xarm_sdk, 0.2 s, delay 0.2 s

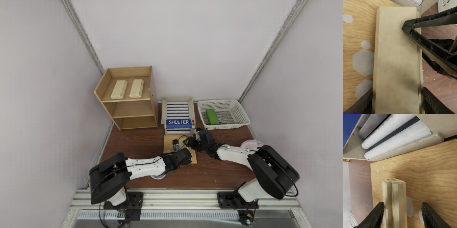R 315 -63 49, 44 58 -68, -8 -73 -68, 52. L 225 -33 50, 50 -40 -77, 1 -89 47, 70. Camera -42 39 795, 64 1 -77, 0 -100 -1
right.set_servo_cartesian([314.8, -63.2, 49.0, -134.9, -16.1, -21.8])
right.set_gripper_position(492)
left.set_servo_cartesian([225.4, -32.6, 50.1, 148.8, -26.1, 15.8])
left.set_gripper_position(660)

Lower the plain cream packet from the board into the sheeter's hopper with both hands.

right.set_servo_cartesian([322.7, -54.5, 52.2, -133.3, -17.2, -22.7])
right.set_gripper_position(486)
left.set_servo_cartesian([225.3, -32.8, 50.0, 148.8, -26.0, 15.8])
left.set_gripper_position(597)
